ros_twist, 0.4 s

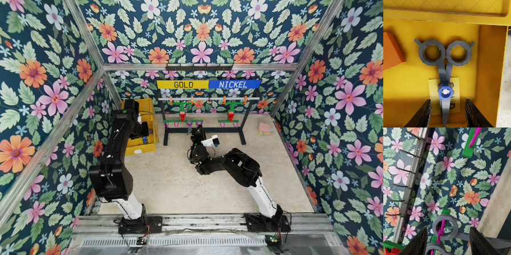R 444 0 182, 96 -25 14, 5 -32 -95, 53. L 381 319 217, 33 -2 -94, 20 -98 9, 39. Camera -117 68 886, 63 -1 -77, -1 -100 0

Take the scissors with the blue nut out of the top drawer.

right_twist: {linear: {x: 0.000, y: 0.000, z: 0.000}, angular: {x: 0.00, y: 0.00, z: 0.00}}
right_gripper: {position: 0.053}
left_twist: {linear: {x: 0.006, y: 0.002, z: -0.035}, angular: {x: 0.00, y: 0.01, z: 0.00}}
left_gripper: {position: 0.040}
